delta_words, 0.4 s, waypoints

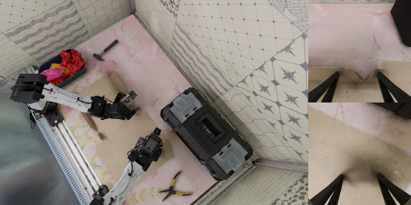R -12 922 16, 15 95 27, 88 0 -48, 80. L -111 898 240, 55 71 44, 61 2 -79, 88. Camera 938, 1 96 26, 100 -1 0

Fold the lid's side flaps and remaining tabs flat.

R left 2 down 14 near 3 tipnear 1 ccw 1 tipleft 1 open 1 L right 14 down 23 away 1 tipright 2 close 1
